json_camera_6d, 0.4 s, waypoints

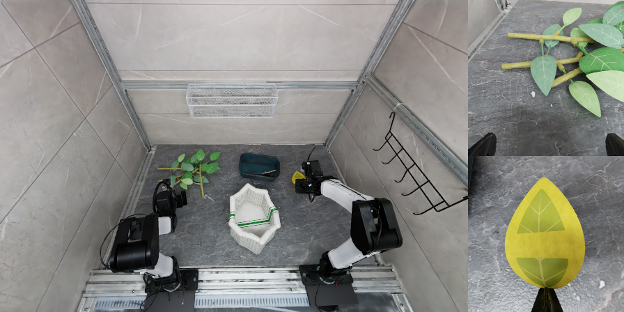R 342 159 964, 2 22 98, 100 5 -3, 3. L -308 189 945, -21 -30 93, 97 -14 18, 93. Camera 902, 1 -65 -76
{"right": {"position": [0.342, 0.159, 0.964], "rotation": [0.057, -0.974, 0.218, 0.998, 0.051, -0.032], "gripper": 0.003}, "left": {"position": [-0.308, 0.189, 0.945], "rotation": [-0.078, -0.944, -0.321, 0.974, -0.141, 0.178], "gripper": 0.093}}

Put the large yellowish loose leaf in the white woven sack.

{"right": {"position": [0.314, 0.140, 0.908], "rotation": [0.018, -0.973, 0.229, 0.999, 0.024, 0.023], "gripper": 0.000}, "left": {"position": [-0.308, 0.189, 0.945], "rotation": [-0.078, -0.944, -0.321, 0.974, -0.141, 0.178], "gripper": 0.093}}
